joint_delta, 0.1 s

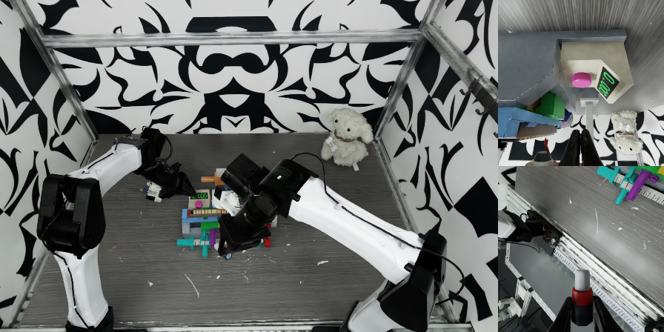R joints 51 88 90 -74 -26 29, 145 -1 249, -18 49 -85, 41 -75 -52, 19. L joints -10 117 92 -55 39 -104, 392 124 111, -1 -63 -77, 100 -2 0, 0. Camera -130 -47 861, 64 -1 -77, -1 -100 0

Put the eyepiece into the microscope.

R469463540454478621486
